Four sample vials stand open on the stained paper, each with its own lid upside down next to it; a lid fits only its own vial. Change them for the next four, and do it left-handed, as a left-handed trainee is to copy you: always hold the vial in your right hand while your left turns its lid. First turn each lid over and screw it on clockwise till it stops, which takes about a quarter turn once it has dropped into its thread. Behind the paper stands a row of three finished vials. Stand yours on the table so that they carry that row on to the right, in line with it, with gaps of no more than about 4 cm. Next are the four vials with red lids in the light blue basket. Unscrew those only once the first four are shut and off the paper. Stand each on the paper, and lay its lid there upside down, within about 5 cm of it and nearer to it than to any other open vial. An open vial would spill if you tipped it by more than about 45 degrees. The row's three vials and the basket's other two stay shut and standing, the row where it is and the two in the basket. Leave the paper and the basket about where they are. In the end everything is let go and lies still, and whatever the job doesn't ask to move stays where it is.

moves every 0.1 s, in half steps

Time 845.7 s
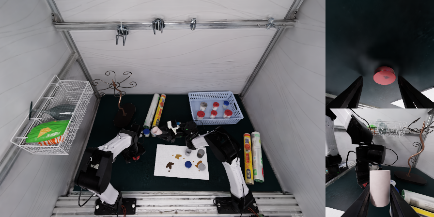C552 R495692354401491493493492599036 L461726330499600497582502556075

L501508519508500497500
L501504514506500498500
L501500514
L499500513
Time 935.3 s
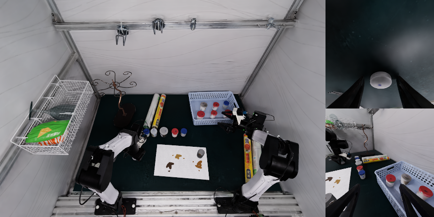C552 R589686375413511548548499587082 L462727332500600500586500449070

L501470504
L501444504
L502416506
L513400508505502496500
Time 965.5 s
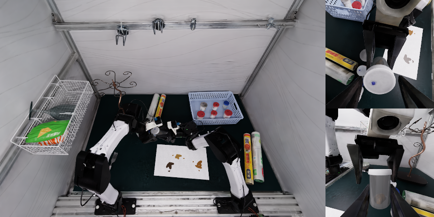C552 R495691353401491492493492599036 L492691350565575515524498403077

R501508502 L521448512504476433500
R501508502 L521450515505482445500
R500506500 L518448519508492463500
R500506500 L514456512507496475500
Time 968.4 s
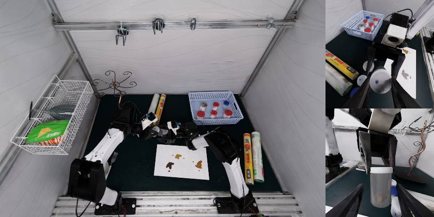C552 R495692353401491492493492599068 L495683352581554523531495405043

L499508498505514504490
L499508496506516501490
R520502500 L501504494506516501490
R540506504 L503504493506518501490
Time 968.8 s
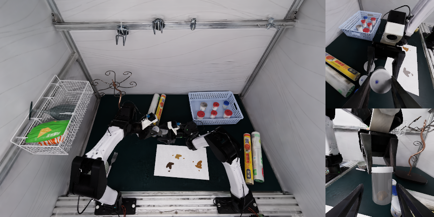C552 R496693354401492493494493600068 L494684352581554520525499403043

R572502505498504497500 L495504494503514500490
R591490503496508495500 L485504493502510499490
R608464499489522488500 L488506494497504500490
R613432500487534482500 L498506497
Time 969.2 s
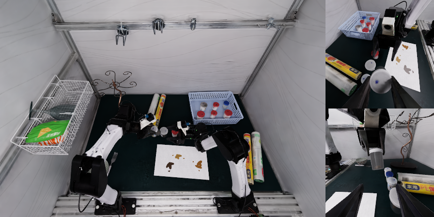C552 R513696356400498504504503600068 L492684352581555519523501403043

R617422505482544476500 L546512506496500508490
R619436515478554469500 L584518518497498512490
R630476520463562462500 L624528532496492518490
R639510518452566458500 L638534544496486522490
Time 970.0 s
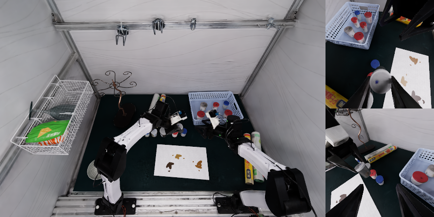C552 R559684363432541560571519568068 L531689361571568518523502403043

R671534505442578450500 L627544554497474530490
R675530500443578452500 L620550547493474532490
R673526497446576452500 L592564535489476533490
R670524496447576454500 L566578524487478534490
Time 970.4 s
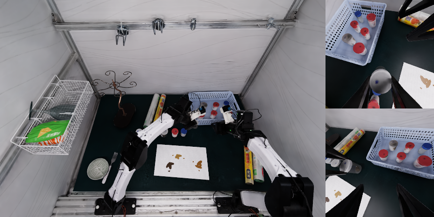C552 R586687366472570566595511529068 L554693369563574523529505404043

R633524493456560463500 L523598511481482536490
R601518489466546473500 L497608502480486534490
R556506485481528484500 L478608494481490531490
R527494490491514491500 L474600491483492527490
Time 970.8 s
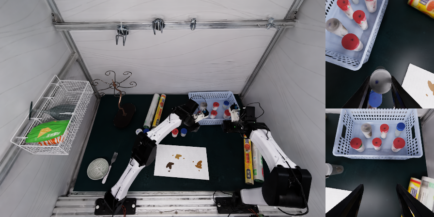C552 R601692364496583556600501506068 L556705370552584519533501406043

R509486496498506497500 L479580495488494518490
R502480503 L483562500495494511490
R500478507 L486548501499496508490
R497478510 L487542499500496507490
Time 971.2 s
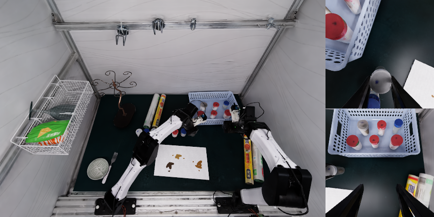C552 R602691364499584554600499504068 L554714368547587515533498406043

R499482508 L494518505
R498490504 L496508508504496502490
R497494502 L495504506
R497496500 L495502506
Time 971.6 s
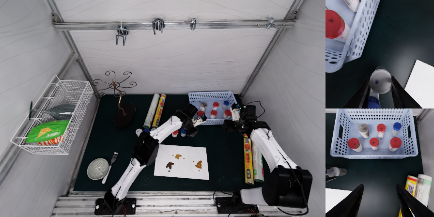C552 R602690364499583555600499503068 L554715368547587515533499406043

R497498500 L495504506
L495502506
L494502505
L495504504
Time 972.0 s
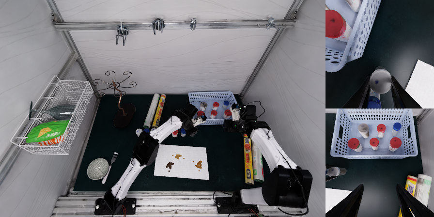C552 R602690364499583555600499503068 L553715369546587516534500406043

L496504501
L494504499
L493502497
L495502496
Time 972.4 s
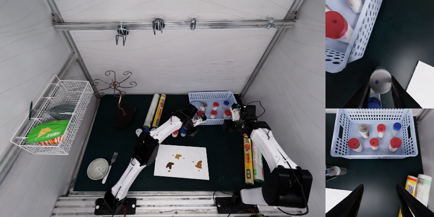C552 R602690364499583555600499503068 L554715369547587517534500406043

L495502496
L495502496
L495502496
L496502498
L496502498
L498502497
L498502497
L498502497
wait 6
L500500500500500500534
L500500500500500500534
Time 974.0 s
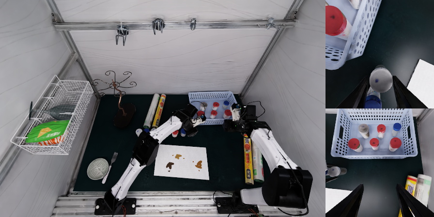C552 R602690364499583555600499503068 L552716369544588516535500406064

L503498500502500499522
L509494506504500495500
L510494507504500495500
L511490509505500494500
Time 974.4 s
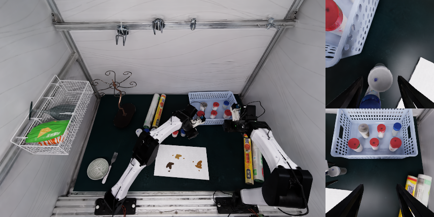C552 R602690364499583555600499503068 L552717368543589516535500406075

L510474507504502495500
L508462504
R480502527494492499500 L507436503506502491500
R459506552488484497500 L506422501509502489500
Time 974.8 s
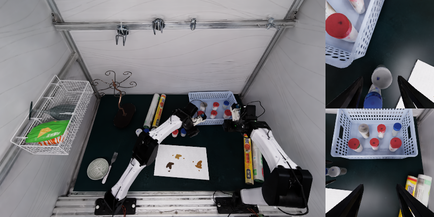C552 R601690366498584555600499504068 L553712370546587518535501406075

R431510589479472495500 L488416484511502487500
R411516609473464493500 L473404470514502482500
R405526610466462490500 L452406458514498482500
R406536602465462488500 L448406461518496480500
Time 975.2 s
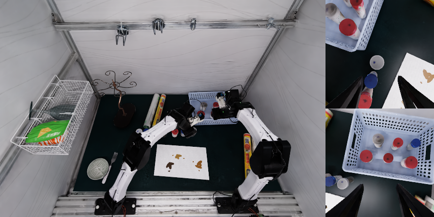C552 R587690387491588547598498521068 L546701363549585522536503407075

R413556587466468490500 L426428465509486486500
R421576572469472491500 L403454468501478494500
R442576542473480493500 L378482467492470503500
R459566522475486493500 L362500466485464511500
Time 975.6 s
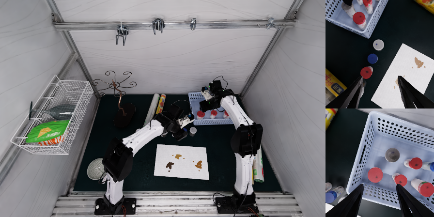C552 R574698403489592537594498534068 L529694356548584527545503411075

R482542498479492495500 L354506462483460514500
R493522493487496495500 L351508457480458517500
R497518485488496497500 L346512450477458519500
R498520487490496497500 L343516446475458520500
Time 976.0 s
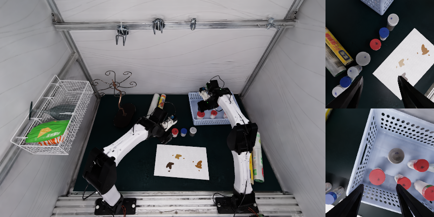C552 R573700403489593534594499535068 L505694350536589529563499423075

R497520490490496497500 L340518442474458521500
R497520492493496497500 L341520440472460523500
R498518494493496497500 L340520438470460524500
R496516495494498499500 L340522435470462524500
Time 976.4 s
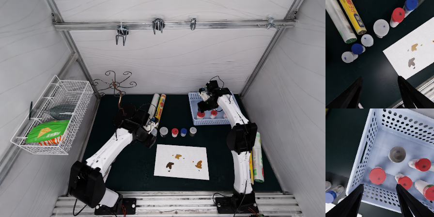C552 R573701403489594531593499536068 L480695343522594526580498440075

R498512497 L345522432470462524500
R499504498 L351522430469466522500
L384518441474476519500
R500496503 L415516450477486516500
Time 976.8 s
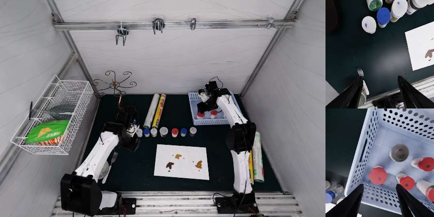C552 R572702402489595529593499537068 L458696336509598519591500459075

R500496503 L456512463483496510500
R500496503 L480510472487502507500
L490508480491504504500
L493506483492504503500
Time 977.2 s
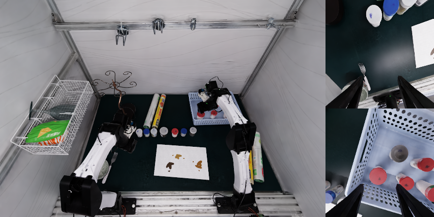C552 R572702402489595530593499537068 L455697334507598516592500460075

L494506485492504503500
L494506485492504503500
L495506486492502503500
L496504491
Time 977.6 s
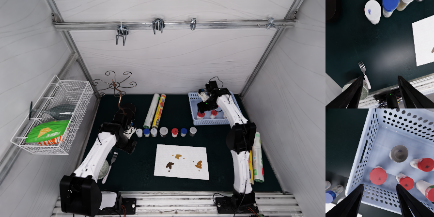C552 R572702402489595530593499537068 L455697333506599514591500459075

L496502495
L499502498
hold
hold
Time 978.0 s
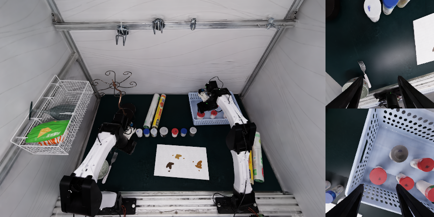C552 R572702402489595530593499537068 L454697332505599513591500459075

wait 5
R497518500496500498500
R496536501492500499500
R493556500488500497500
R490568500485500496500
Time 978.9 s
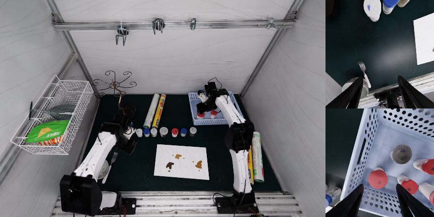C552 R572707403489596527593500537068 L454697332505599512591500459075

R492562496490500497500
R495548496493500497500
R498530497
R500518500
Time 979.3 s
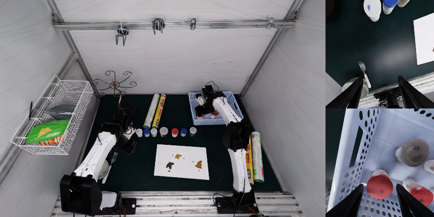C552 R571714403490597523593501537068 L454697332505599512591500459075

R500516500
R499512496
R500504497
R500504497
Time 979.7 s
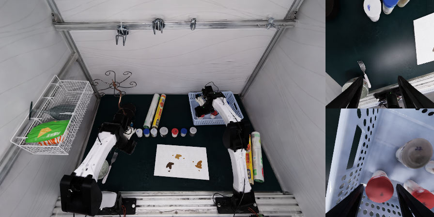C552 R571715403490597524593501537068 L454697332505599512591500459075

R501506494
R501506494
R501504494
hold
